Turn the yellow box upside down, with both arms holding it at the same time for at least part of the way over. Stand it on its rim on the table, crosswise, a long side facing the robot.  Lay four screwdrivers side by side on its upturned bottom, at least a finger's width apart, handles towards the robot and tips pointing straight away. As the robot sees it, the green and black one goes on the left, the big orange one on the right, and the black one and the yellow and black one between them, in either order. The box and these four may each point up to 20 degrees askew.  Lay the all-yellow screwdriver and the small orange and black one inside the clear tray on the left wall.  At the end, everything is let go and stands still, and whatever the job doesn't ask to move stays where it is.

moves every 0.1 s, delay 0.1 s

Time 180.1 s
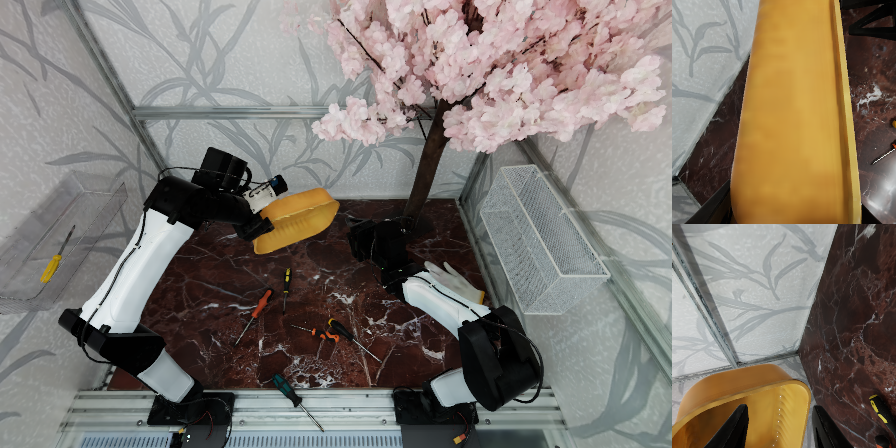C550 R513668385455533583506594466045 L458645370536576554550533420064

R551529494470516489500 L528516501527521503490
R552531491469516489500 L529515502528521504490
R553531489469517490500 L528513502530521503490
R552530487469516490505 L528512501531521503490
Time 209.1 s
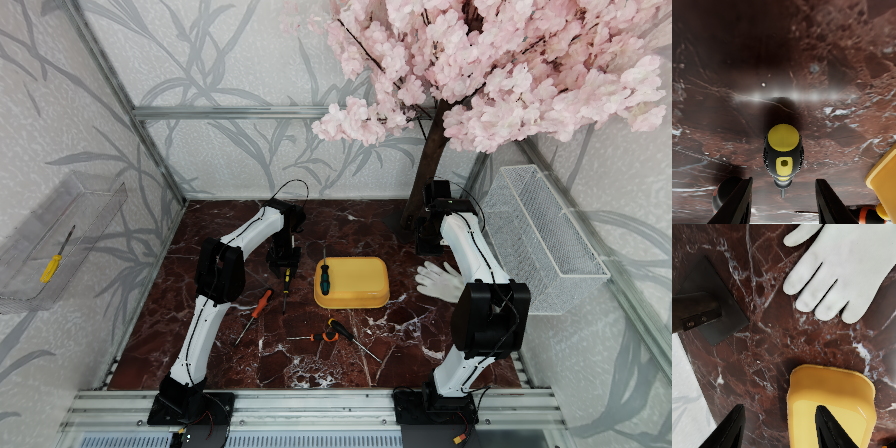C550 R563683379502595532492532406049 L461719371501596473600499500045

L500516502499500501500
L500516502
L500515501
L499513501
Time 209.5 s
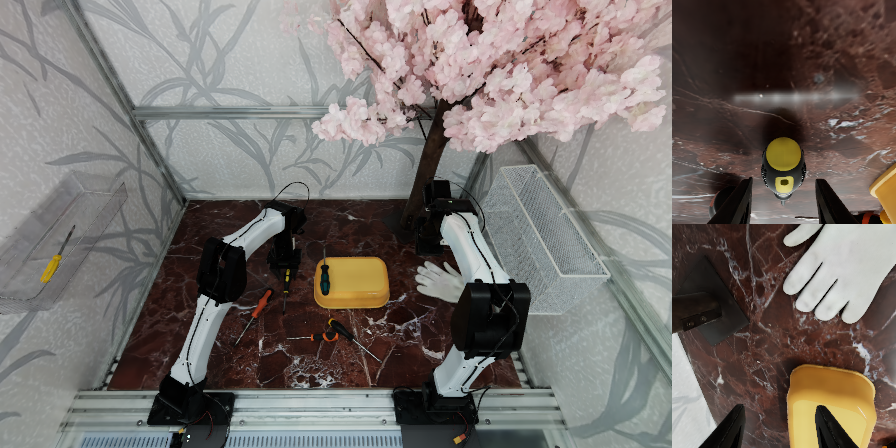C550 R563683379502595532492532406049 L461721371501596472600499500045

L499510501
L499509501
L499508501
L499508501
L499508501
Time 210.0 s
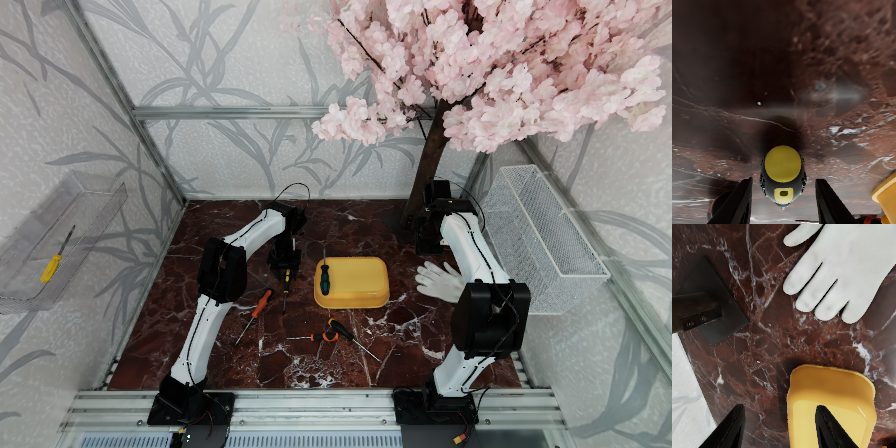C550 R563683379502595532492532406049 L462722371501596472600499500045

L499506500
L499503500
hold
hold
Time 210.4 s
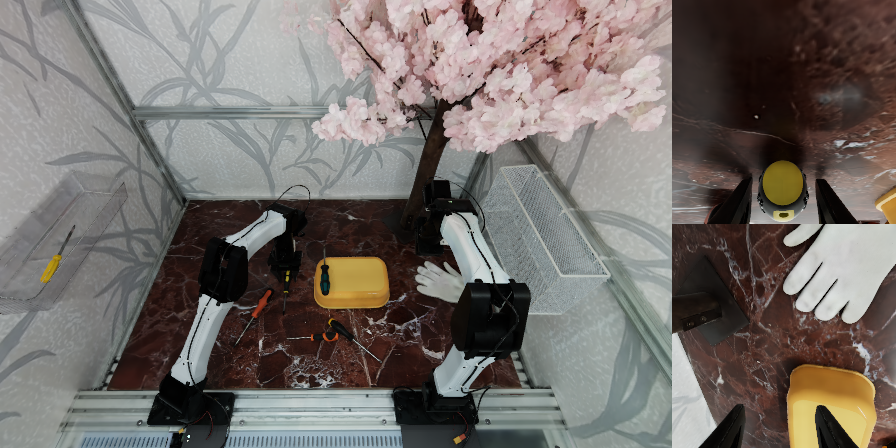C550 R563683379502595532492532406049 L461724371501596472600499500045

hold
L500499500499500501460
L500499500499500501460
L500499500500500500474
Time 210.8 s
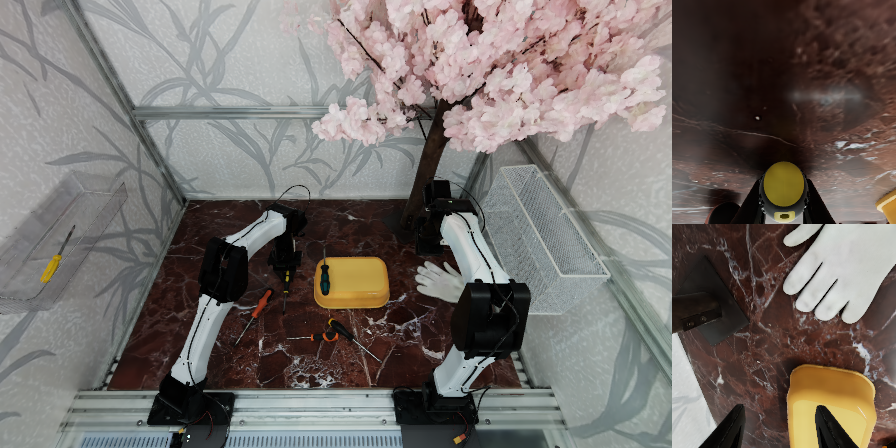C550 R563683379502595532492532406049 L461724371500596472600500500025

L500499500500500500475
L500499500500500500475
L501475501505500498490
L501451502510500495490
L503427502515501492490
L506407503519502490490
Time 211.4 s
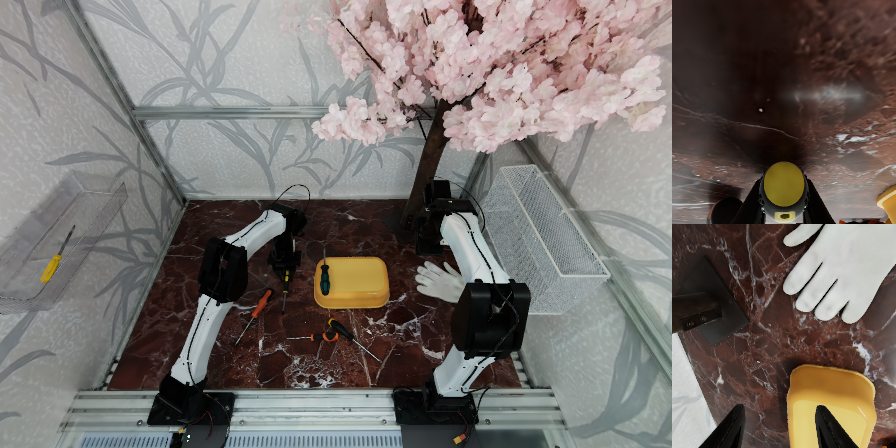C550 R563683379502595532492532406049 L461719371501597474600498500025

L505424502516502492490
L512438497514508494490
L519452494512515496490
L529460493513521497490
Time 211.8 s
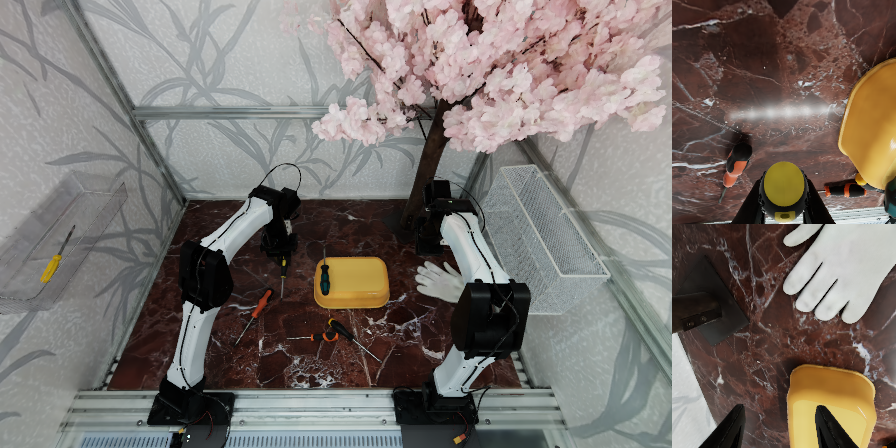C550 R563683379502595532492532406049 L463700373507599489600492495025

L536460492515526497490
L537464492515527497490
L535465493515527498490
L533466495516526498490
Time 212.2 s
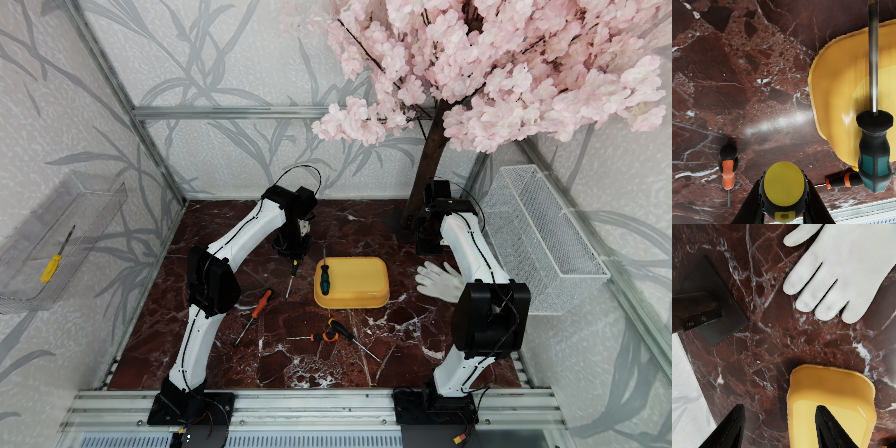C550 R563683379502595532492532406049 L474695371506600497595493469025

L533469496516526498490
L534474496515527499490
L536475498516527498490
L538478499517527498490
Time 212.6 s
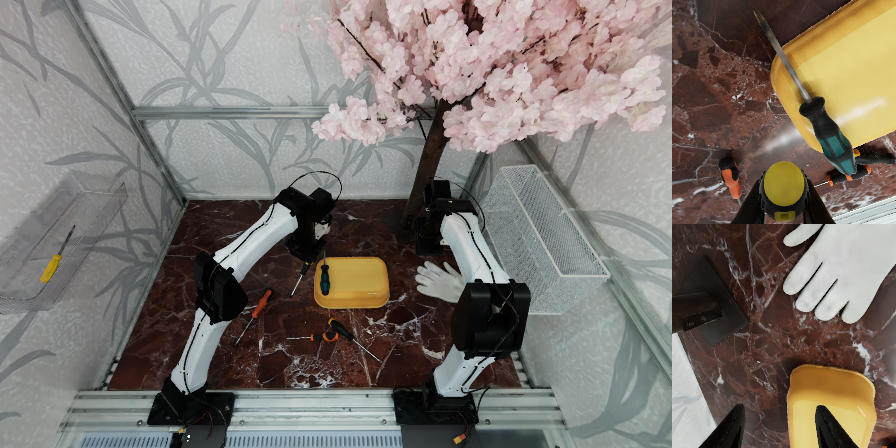C550 R563683379502595532492532406049 L484689368507599508584498445025

L538485499516527499490
L529488502514541501490
L519488506512555504490
L511490508511566507490
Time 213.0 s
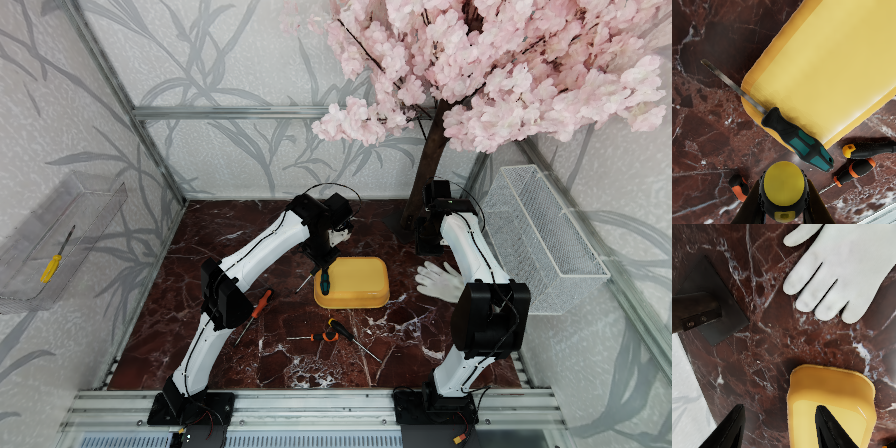C550 R563683379502595532492532406049 L490688366507599513564505424025

L508491508510572509490
L507493506510576510490
L507493505509578510490
L508493505509579510490
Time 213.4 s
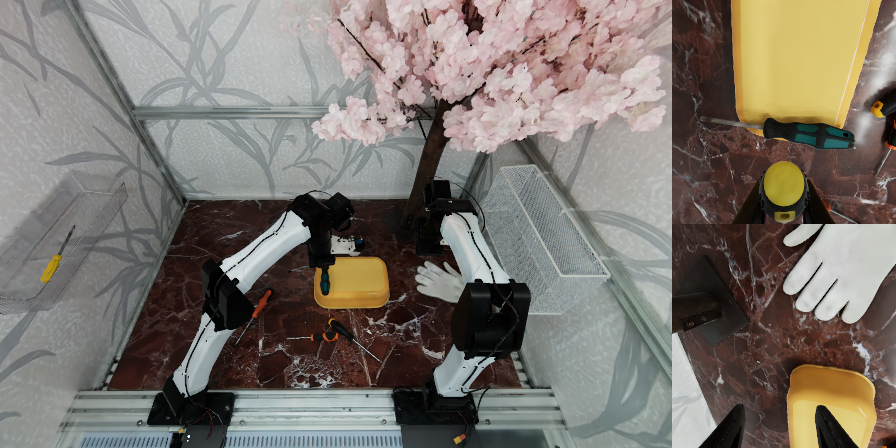C550 R563683379502595532492532406049 L490687369507599514493514401025

L507493504508579510490
L519493502511565508490
L530492500513552504490
L540493499515540501490
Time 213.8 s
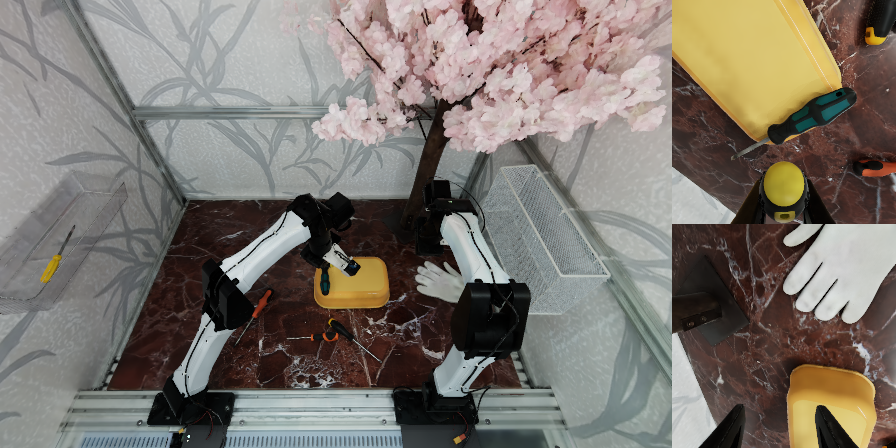C550 R563683379502595532492532406049 L492687371506599515434515426025

L547494495516535500490
L548497496516532500490
L547498498516529500490
L547502501515528500490
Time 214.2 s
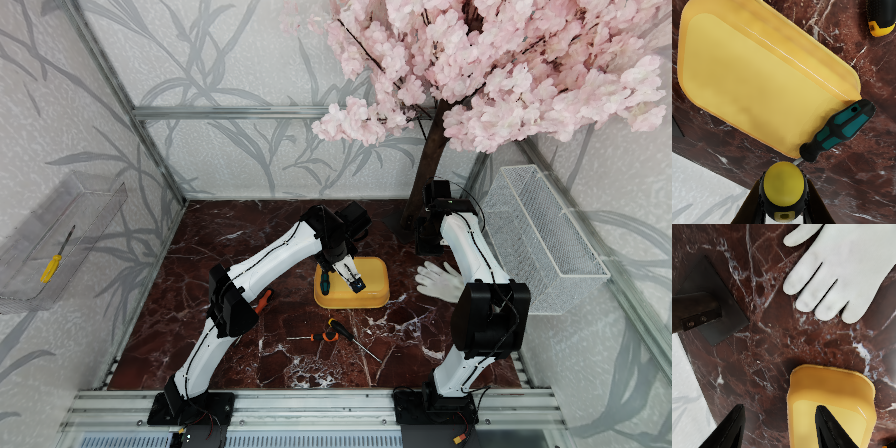C550 R563683379502595532492532406049 L503687368509597523415520451025

L548507501515527501490
L542517501511523501490
L534520502509518501490
L524514503506512499490
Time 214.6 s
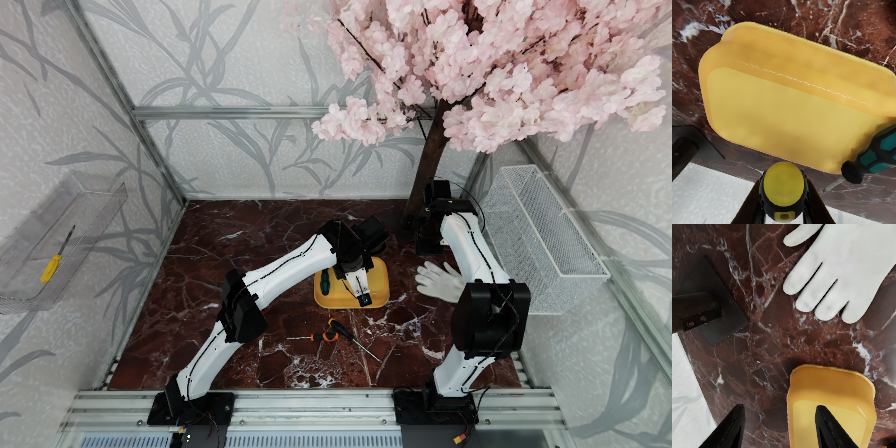C550 R563683379502595532492532406049 L515692367511595529405519475025

L516515504504507500490
L513514503502504499490
L511515501501503499490
L510514500500502499490
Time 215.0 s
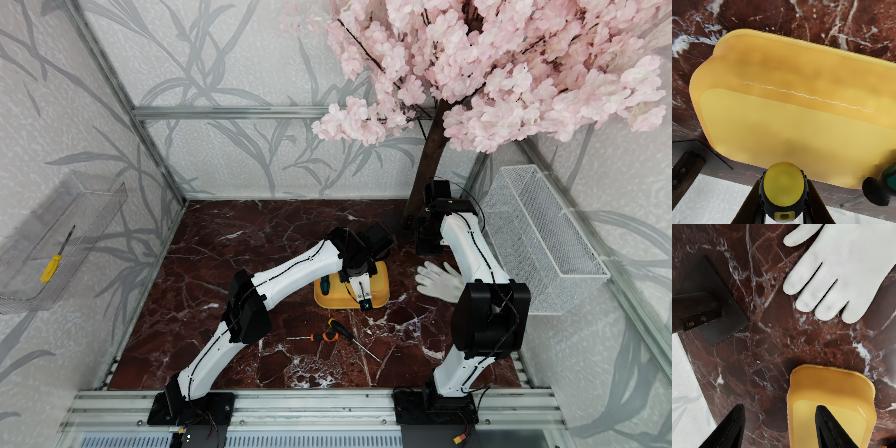C550 R563683379502595532492532406049 L517699368509595530403516482025

L510510500
L510508500501502498490
L510505500501502498490
L510506500
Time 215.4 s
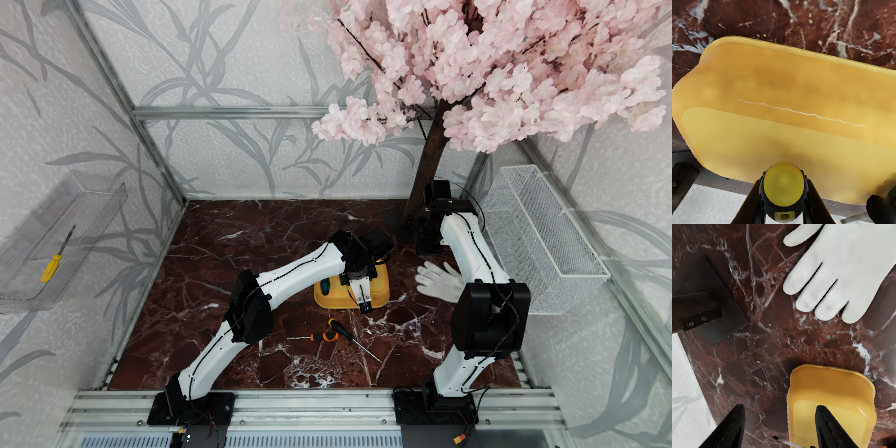C550 R563683379502595532492532406049 L517703368508595529403513482025

L510507500500502498490
L510504500
L509503499
L509500500501502497490
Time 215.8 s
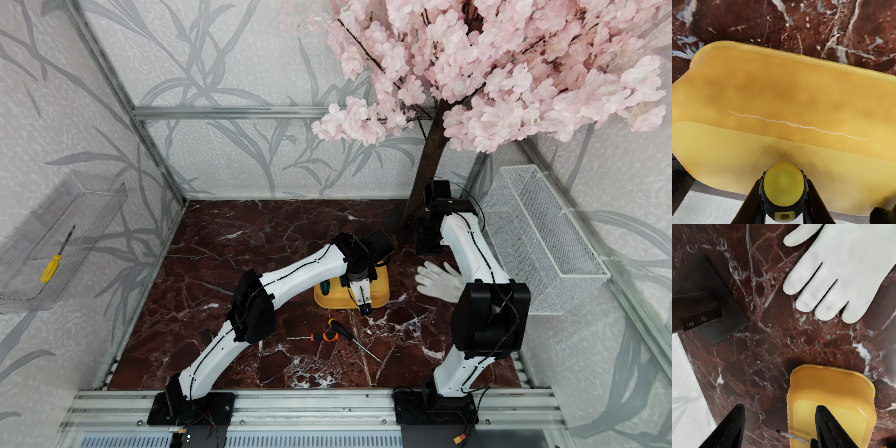C550 R563683379502595532492532406049 L517706368506596528402512482025

L510499500501502497490
L509497500501502497490
L510497500501502497490
L510495500501502496490
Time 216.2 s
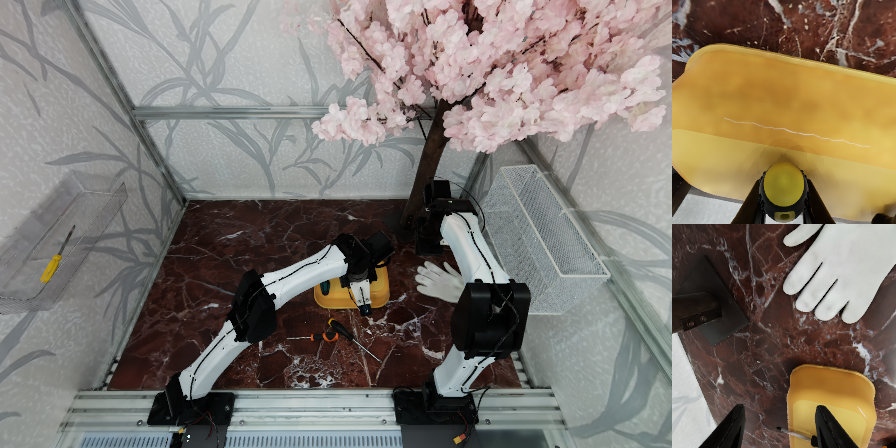C550 R563683379502595532492532406049 L517707368506596528402511482025

L510495500501502496490
L509495500501501497490
L508495499501501497490
L506496499
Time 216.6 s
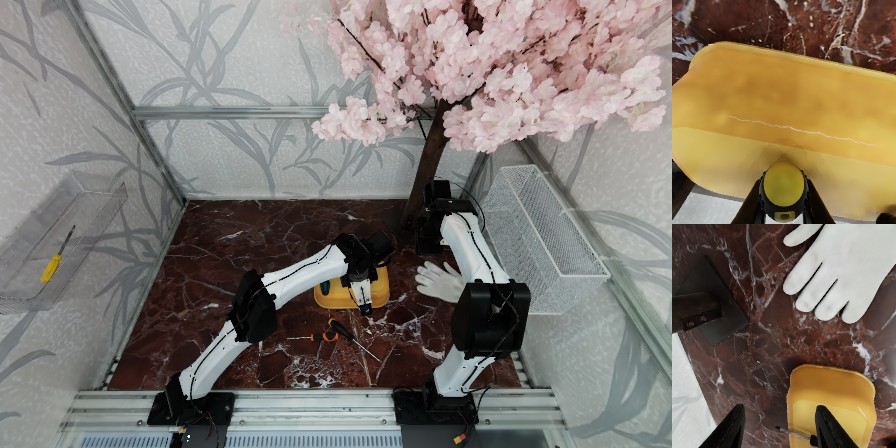C550 R563683379502595532492532406049 L519706368508595529402513483025

L503499498
hold
hold
hold
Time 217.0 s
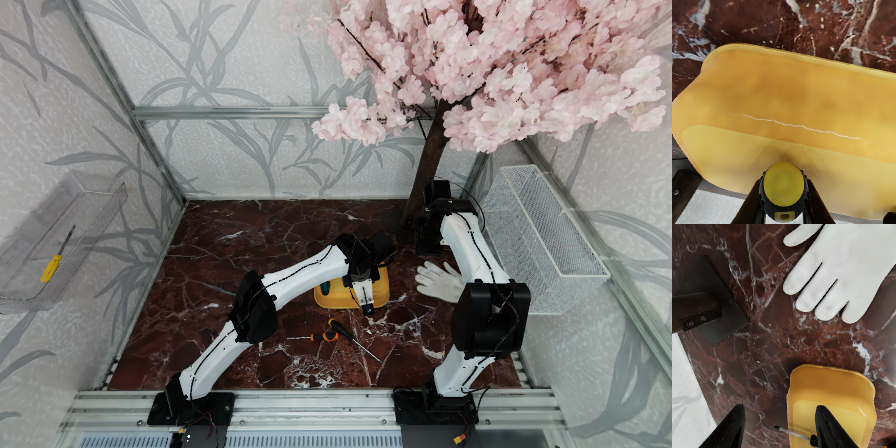C550 R563683379502595532492532406049 L520706368509595529402514483025

L499500500500500500514
L499500500500500500512
L499500500500500500510
hold
L498500499
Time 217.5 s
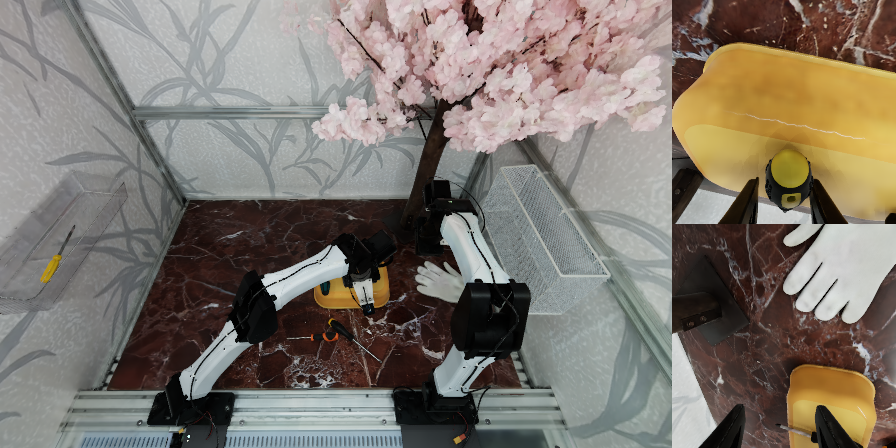C550 R563683379502595532492532406049 L520705368509595529402515483036

L498500499
R500485500500496499500 L497483496500497496500
R500469500500492497500 L496465494501494492500
R500470501500484494500 L492463488499488487500
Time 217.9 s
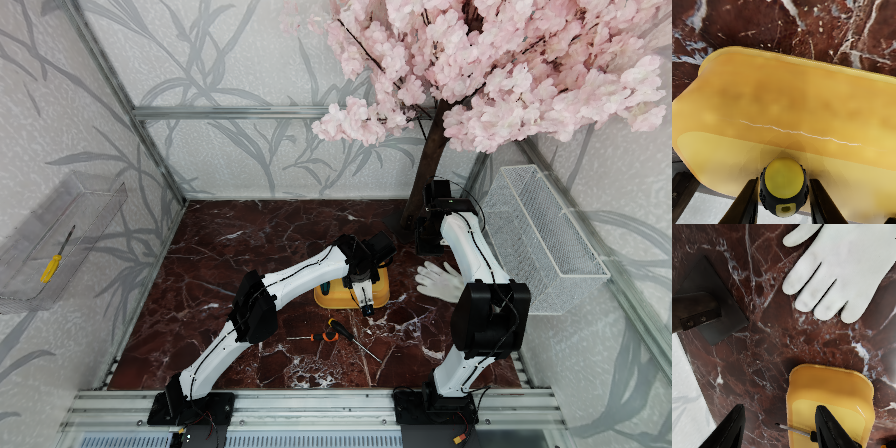C550 R563680379502594533494533406049 L518707367508596528402513482036

R500482499500478492500 L491463484497482482500
R500502494496474490500 L489476480494478481500
R500509494496472489500 L492488482492475480500
R500509497497471489500 L494496483491474481500
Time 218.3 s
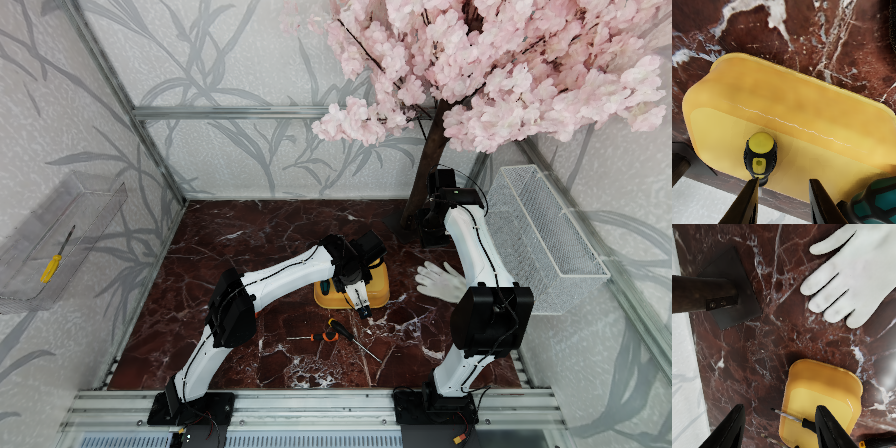C550 R563674379502594535516534407049 L512700360515596525409523466036

R500510498498470488500 L495497484490474481500
R500510499498469488500 L495494483490474480500
R500509500499469488500 L495491483490474480500
R500507502500469489500 L495489483489474480500
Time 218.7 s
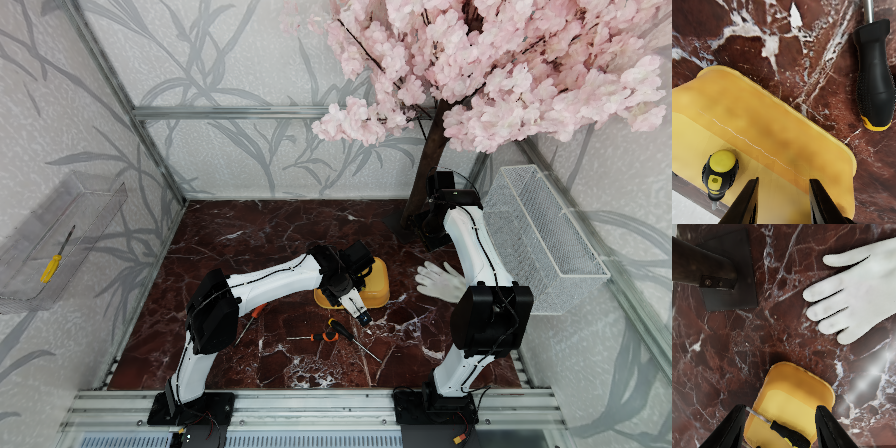C550 R563676378502594533540530413049 L508705352520596518420527446036

R500507503500470489500 L496490485489473481500
R499507503500470489500 L495492486488473482505
R500507504501470489500 L494494486487473482505
R500508503501469488500 L493494485486473483500
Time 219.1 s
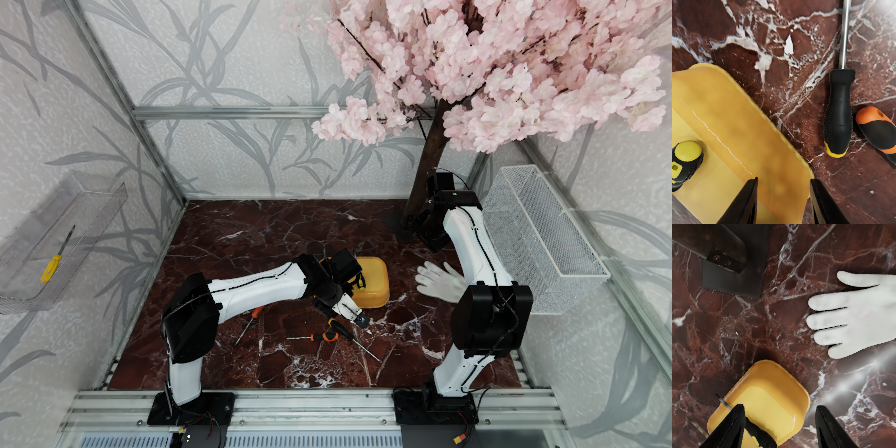C550 R563677377501594533567524430049 L502707344529595512441528424040

R499508504501469488500 L493494485486473483500
R499506504501469488500 L494493485485473484500
R499505505502469488500 L494494484485474484500
R500506504501470489500 L494494485485474485500
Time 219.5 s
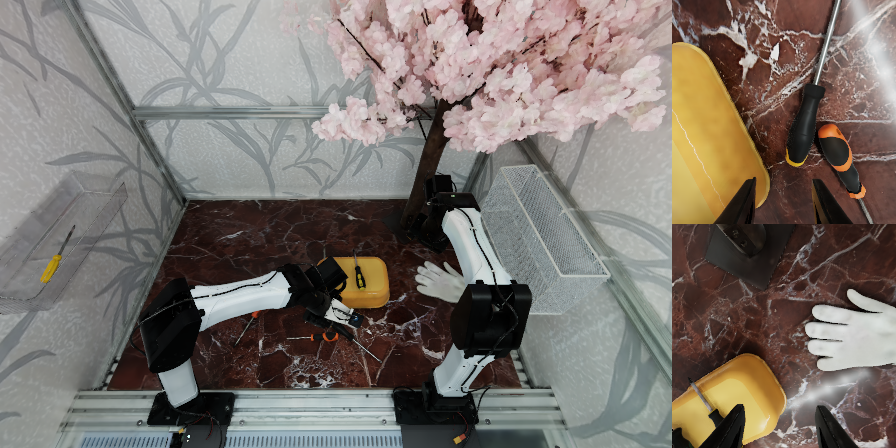C550 R564679377501594533586516452049 L497709336536593506464520409040

R500506504501472490500 L495494486486476486500
R500504504502478492500 L499491492489480488500
R500504504502481493500 L501491495490483489500
R500504504501483494500 L502492496492485490500
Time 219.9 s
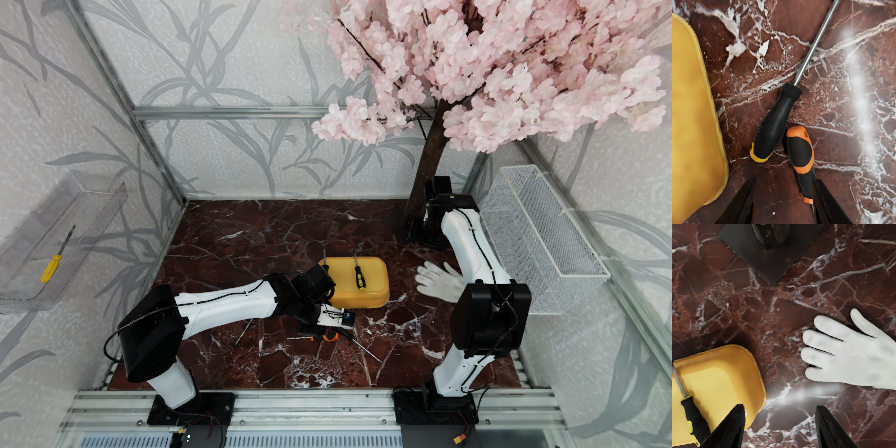C550 R564681377500594533595510471049 L494710330541591502481511402040

R500502504502485494500 L500493496492487491500
R500501504502486495500 L500493496493488492500
R500502504502488495500 L501491498494489492500
R500501504501491497500 L502491501496492493500
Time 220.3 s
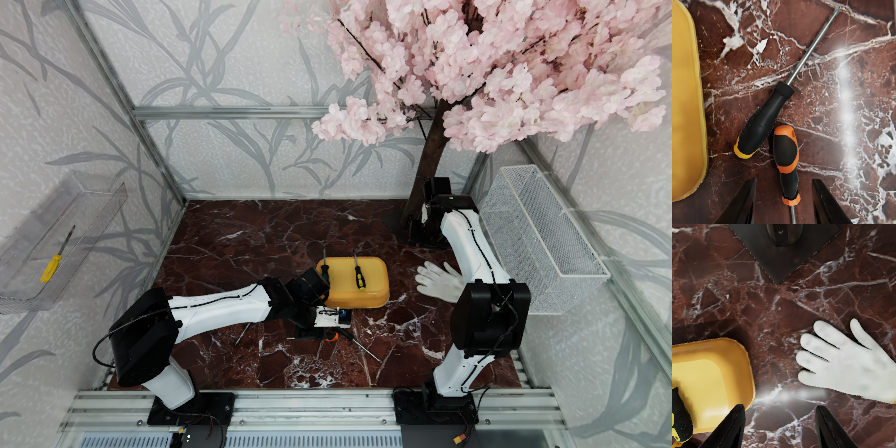C550 R564681377500594533599505485049 L492712327545589499494502400040

R500502503501488496500 L502491501496492494500
R499503503501485494500 L501492500496492494500
R499503503501486495500 L501493500497493494500
R499503503501490496500 L502492501498494495500
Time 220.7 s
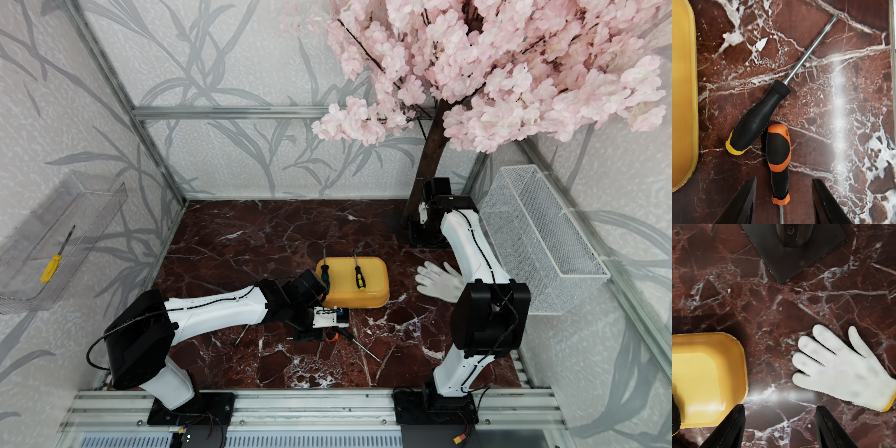C550 R565682377500594533600501495049 L491712325547588498499498400040

R499502504501493498500 L504491504500496495500
R499502504501496499500 L504490505500497495500
R499502504501497499500 L504491505501497496500
R499502504 L503491505501497496500
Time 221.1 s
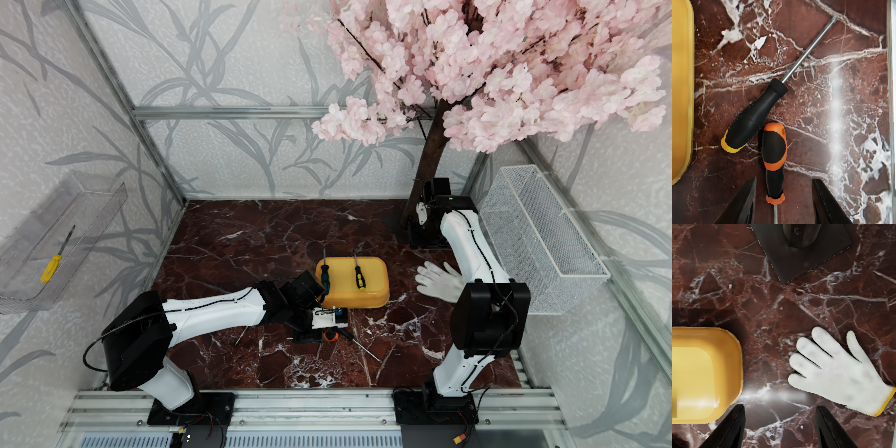C550 R565682377500594533600500499049 L491712325548588498501497400040

R499502503 L503493504501498497500
R500502502 L502495503
R500502501 L501499502
hold
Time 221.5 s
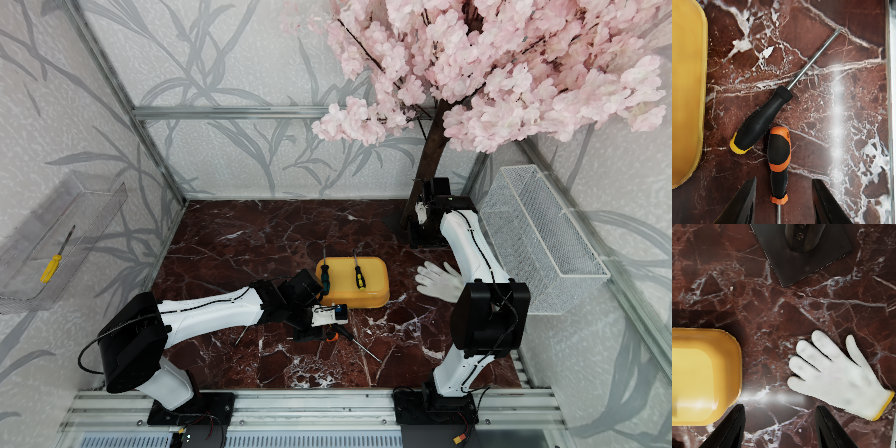C550 R565682378500594534600499501049 L492710326551586499503498400040

hold
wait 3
L500512501
L501522502
L500529501
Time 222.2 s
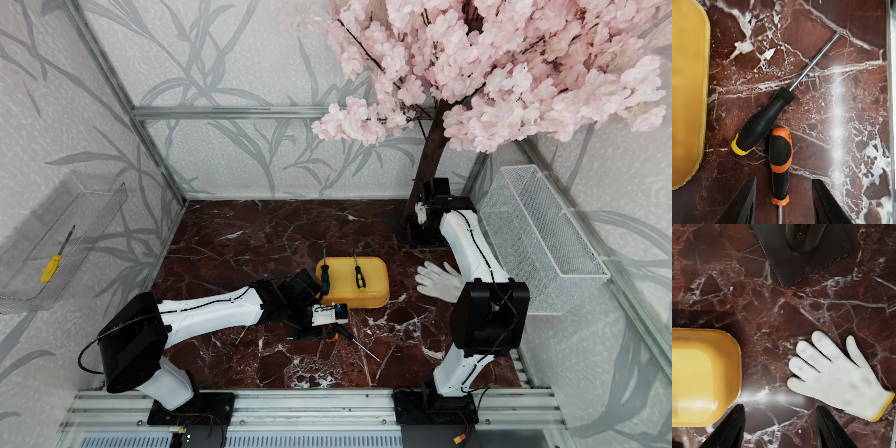C550 R565682378500594534600499501049 L493710326552585500503499400040

L499532501
L500528501499501501500
L501523502
L501519501
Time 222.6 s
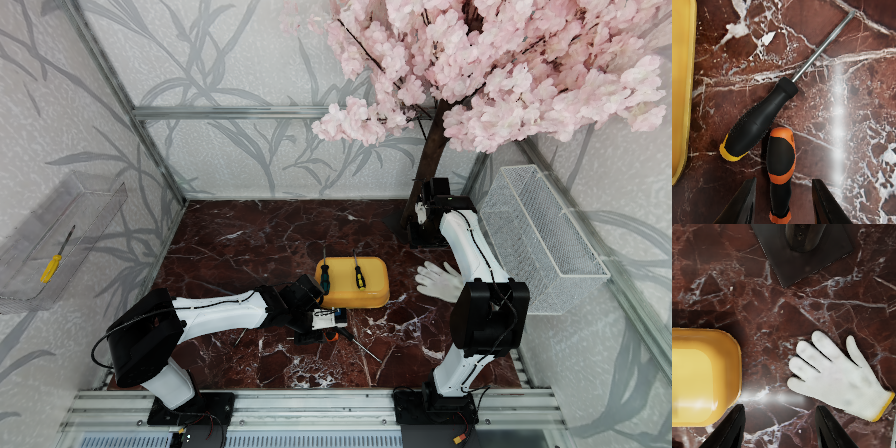C550 R565682378500594534600499501049 L492718327551586500504498400040

L500518500
L499515499
L498516499
L497517499
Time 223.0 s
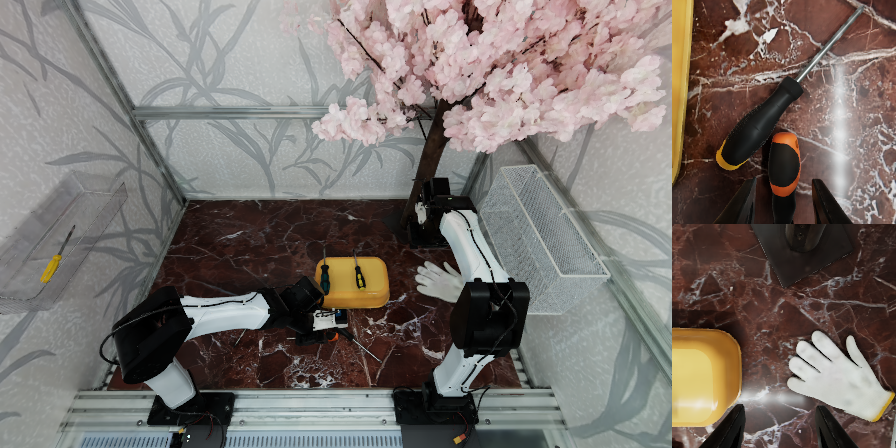C550 R565682378500594534600499501049 L493720327552585500504498400040

L497519498
L497517498
L497514498
L497511498
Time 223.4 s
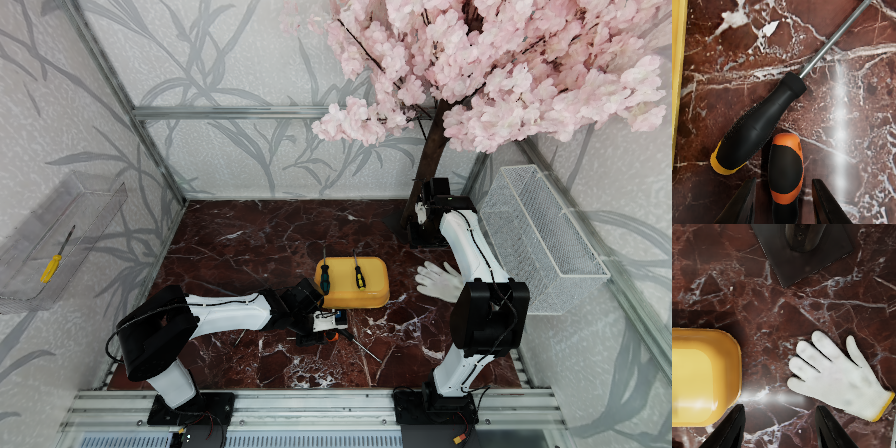C550 R565682378500594534600499501049 L493722327552585500504498400040

L497510497
L496511497499502502500
L496511497499502502500
L496509497
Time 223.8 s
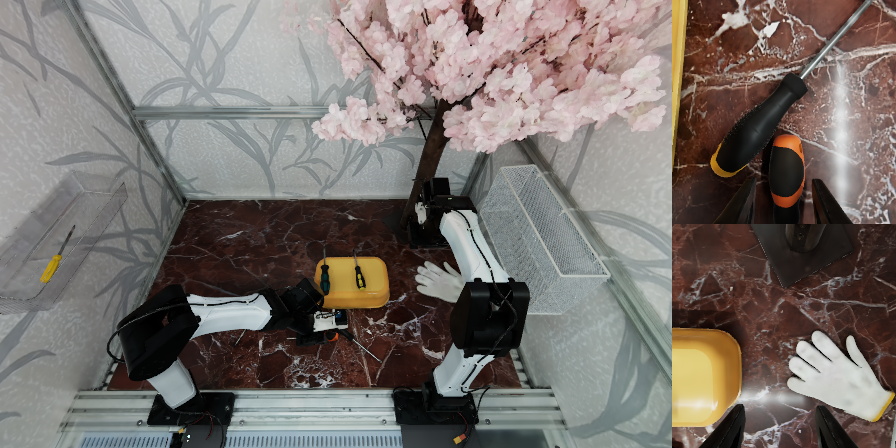C550 R565682378500594534600499501049 L493724327552585500503498400040

L498505498
hold
hold
hold
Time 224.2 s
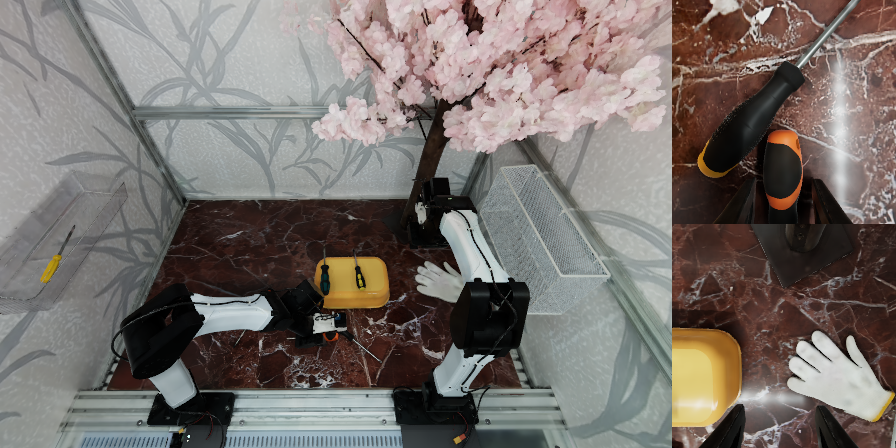C550 R565682378500594534600499501049 L492725327551586499502497400040

L500501500500500500460
L500501500500500500460
L500501500500500500478
L500500500500500500478
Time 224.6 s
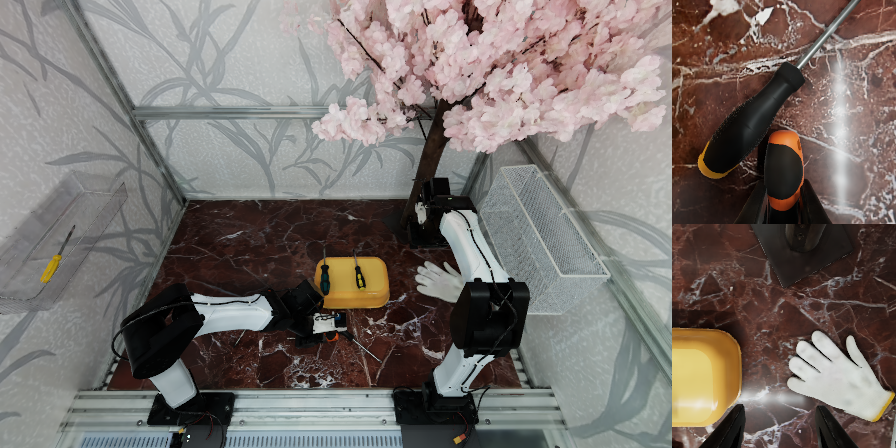C550 R565682378500594534600499501049 L492725327551586499502498400022

L500500500500500500478
L493477503501497500490
L486454506502494500490
L470438512504488499490
L460428519507483497490
L449434522508478498490
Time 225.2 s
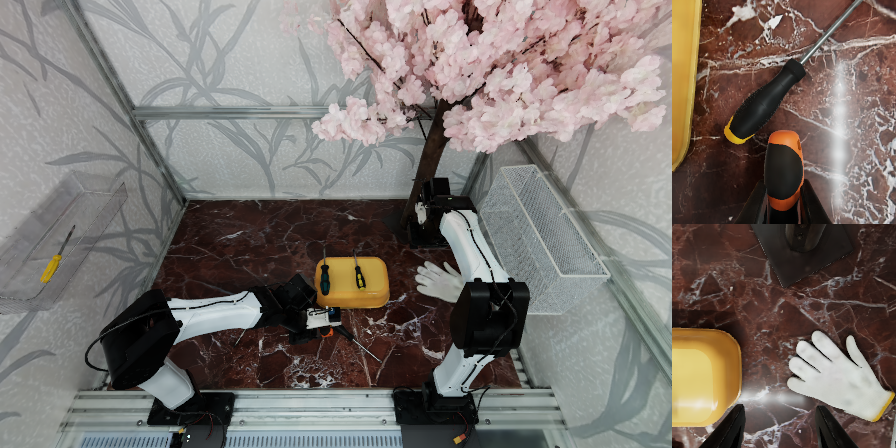C550 R565682378500594534600499501049 L487715329552585503507499400022

L442445520506475500490
L438454517505474502490
L436457516504474502490
L435456515505474502490
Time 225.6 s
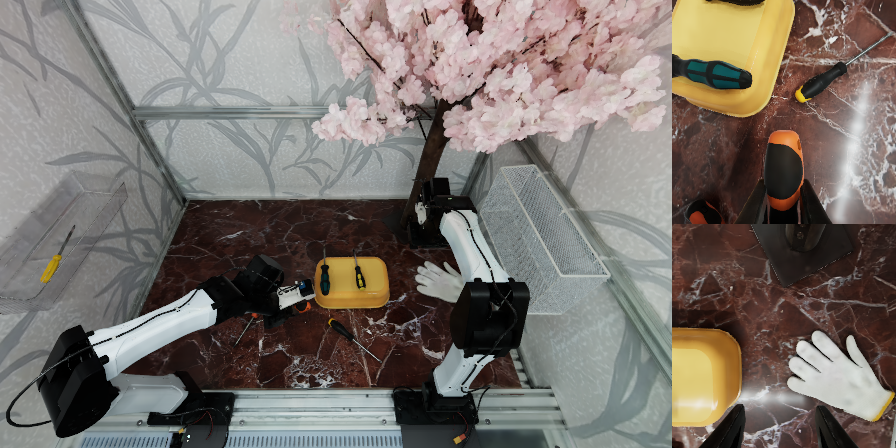C550 R565682378500594534600499501049 L471696337553581523531507405022

L436453516505474502490
L438448517507474501490
L439445517508474501490
L439446515508475501490
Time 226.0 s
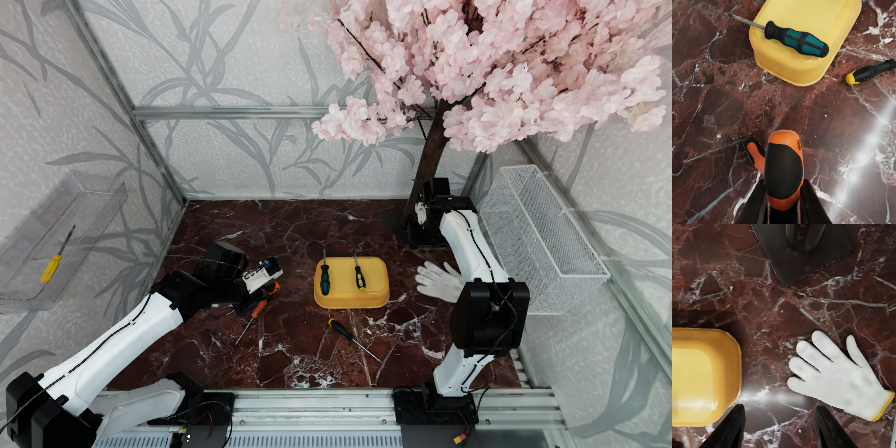C550 R565682378500594534600499501049 L450682344543579543558513419022

L439447514507475502490
L439447513507475502490
L439447512508476502490
L439448511508476503490
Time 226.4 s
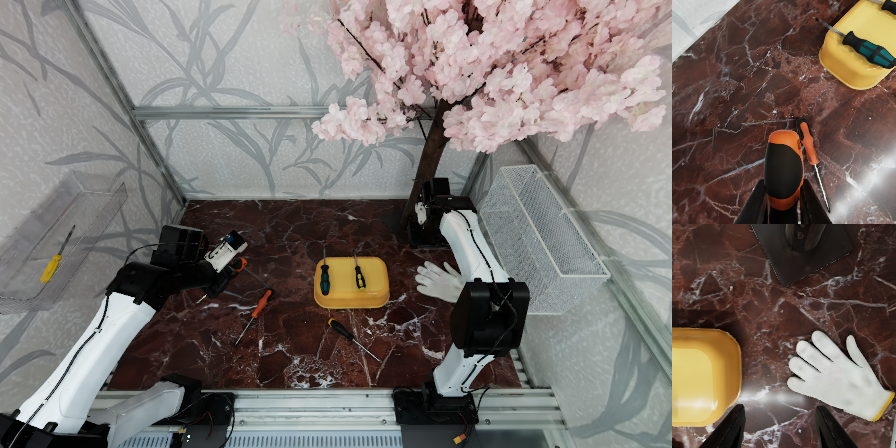C550 R565682378500594534600499501049 L431666351529576559578517439022

L440448512508476503490
L442449513507477504490
L441450513507476504490
L441450512507476504490
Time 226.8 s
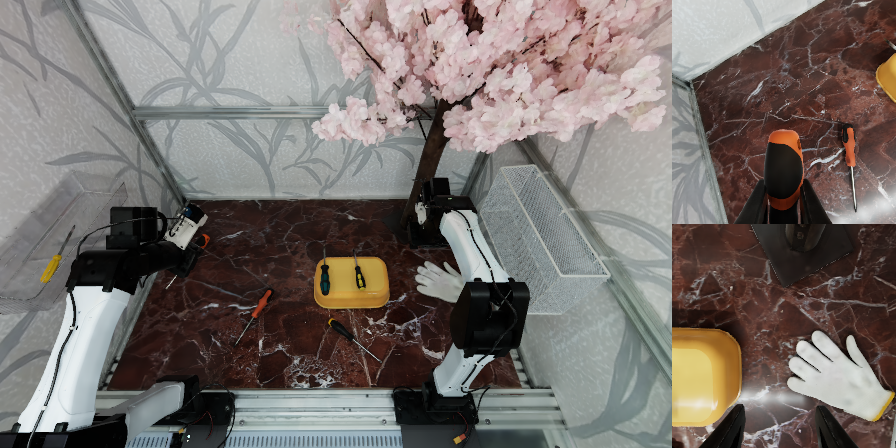C550 R565682378500594534600499501049 L412651358511571569590522463022

L441449511508476504490
L441448511508475504490
L441447511508474504490
L441447511508474504490
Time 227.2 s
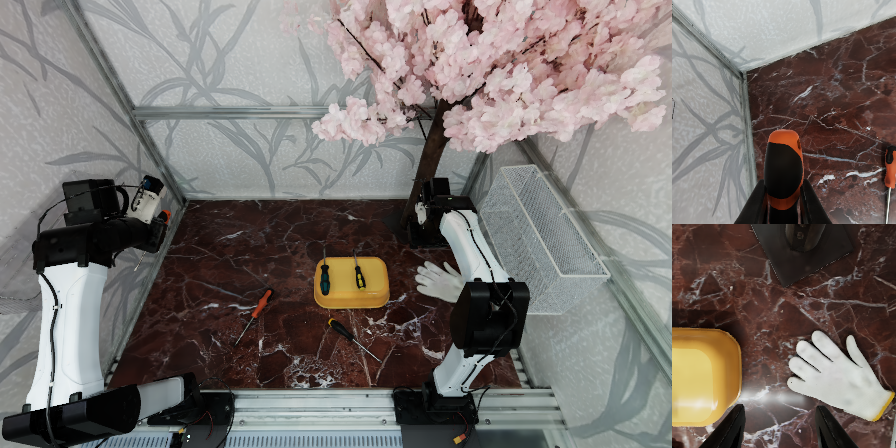C550 R565682378500594534600499501049 L393636364491566575595528487022

L440447510507473504490
L441452507507474504490
L443457504506475503490
L447473496503479503490
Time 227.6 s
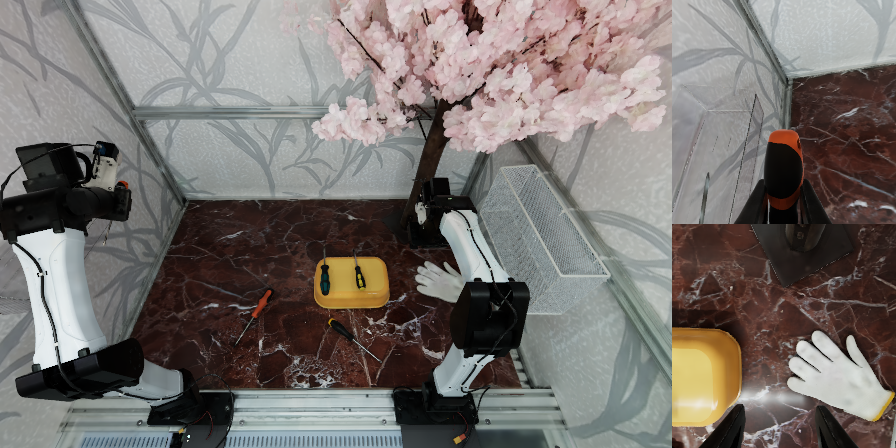C550 R565682378500594534600499501049 L376623371473560575595531509022

L451484491501483502490
L455497485497489502490
L457502484496493502490
L460504485496497503490
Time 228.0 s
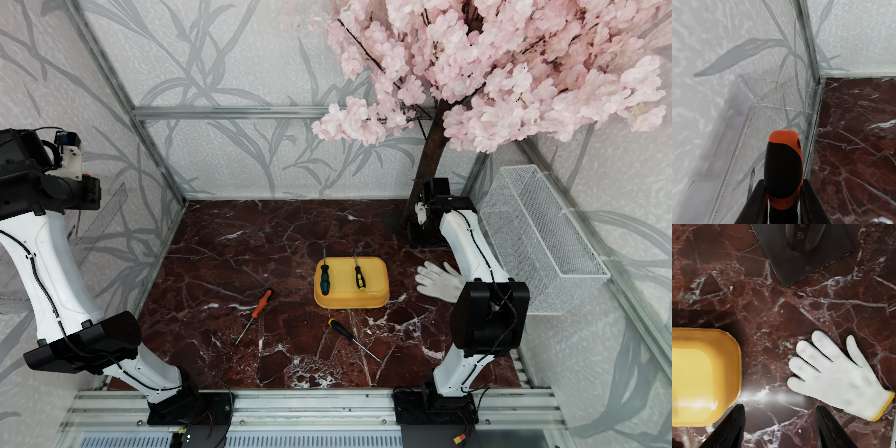C550 R565682378500594534600499501049 L357621369459561568591532526022

L463505486496500503490
L468510489494502501490
L472515491493502499490
L485511495495502499490
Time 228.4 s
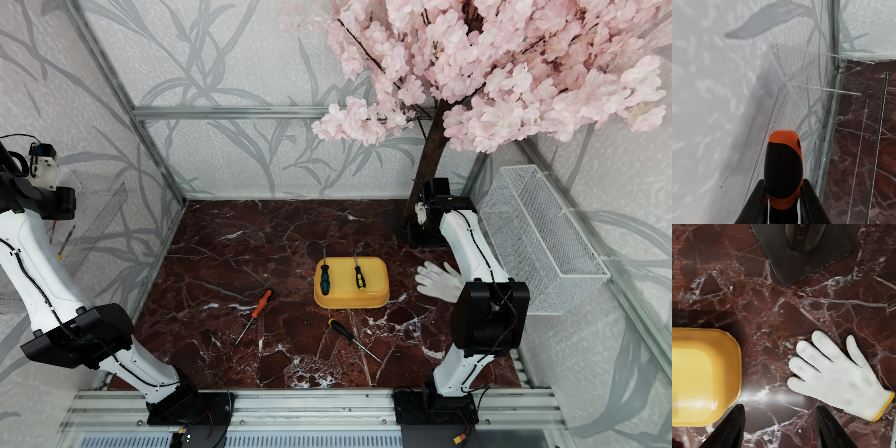C550 R565682378500594534600499501049 L345626366458566563591533526022

L496515496493502497490
L503514496493502496490
L503516495493501495490
L502512496495501496490
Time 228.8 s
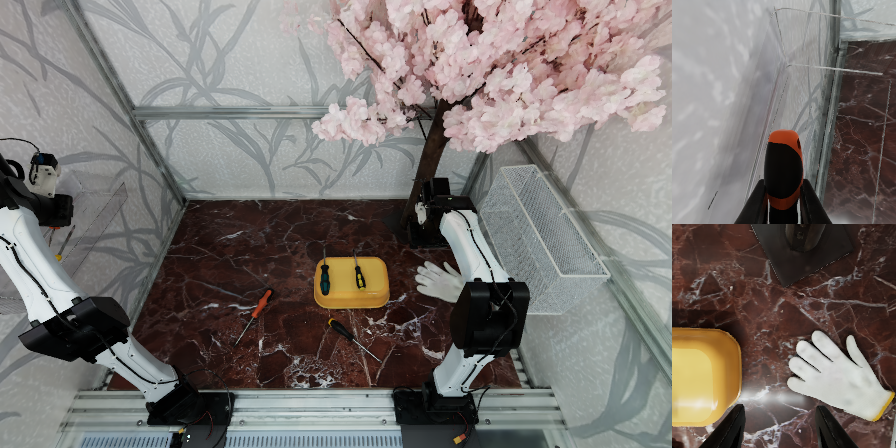C550 R565682378500594534600499501049 L342633365463573558593530521022

L502509495495500496490
L502508495496500497490
L502508496496499497490
L502506495496499498490
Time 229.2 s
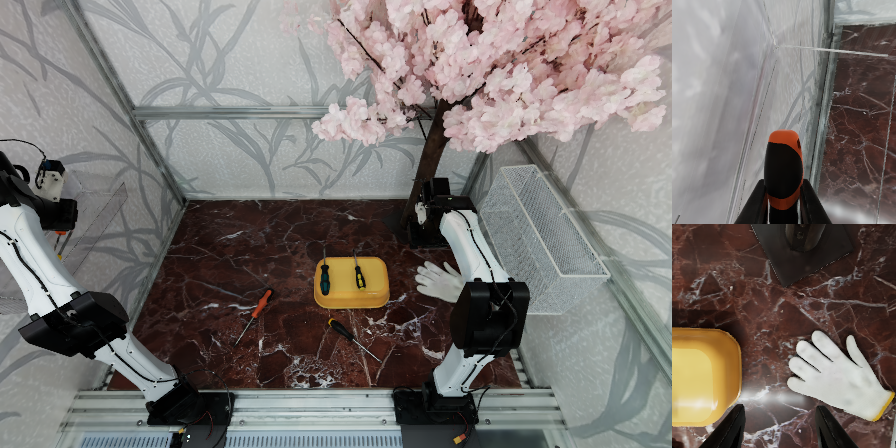C550 R565682378500594534600499501049 L342638365468578554595527518022

L502506495496499498490
L501504496497499498490
L501503496498499499490
L501501496498499499490
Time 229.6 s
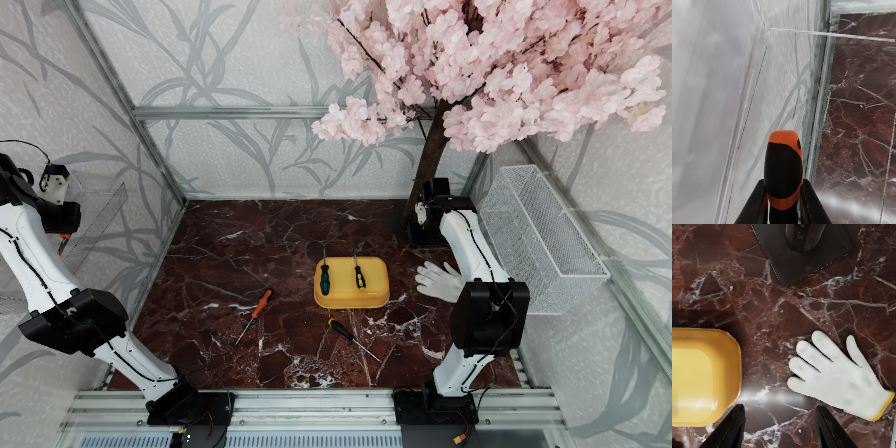C550 R565682378500594534600499501049 L343642365471581550596524517022

L501501496
L501500496
L501499497
L501496497
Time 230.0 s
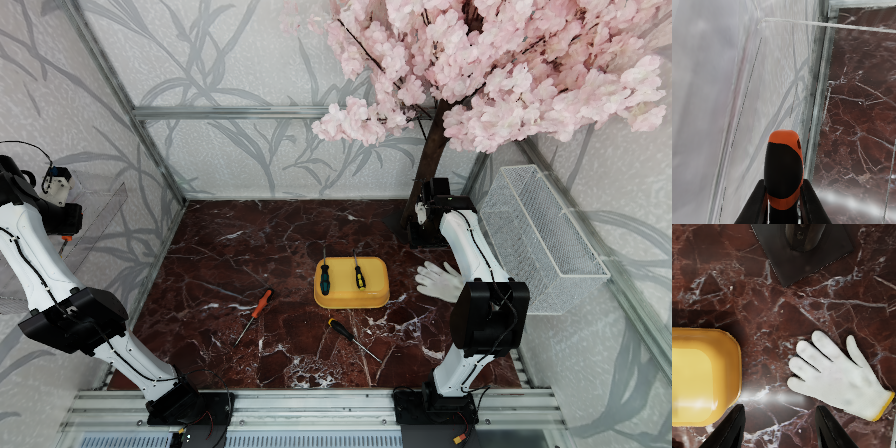C550 R565682378500594534600499501049 L343643364472583549596523517022

L501495497
L500495497
L501495497
L501495497
L500495497
L501495497
L501495497
L500495497
L501495497
L501495498
